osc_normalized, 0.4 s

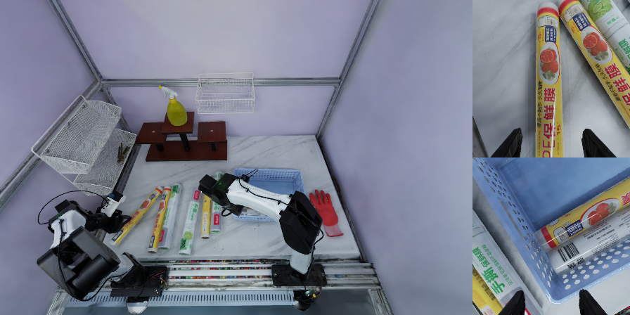R 242 -65 129, 31 -20 -93, -55 -83 -1, 47. L 211 403 99, 51 -30 -81, -48 -88 2, 55. Camera -119 -71 884, 63 0 -78, -1 -100 -1

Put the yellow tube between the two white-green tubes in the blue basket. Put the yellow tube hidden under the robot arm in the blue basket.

[0.067, 0.237, -0.018, -0.059, -0.039, 0.295, -0.07, 0.000, 0.000, 0.000, 0.000, 0.000, 0.000, -0.22]
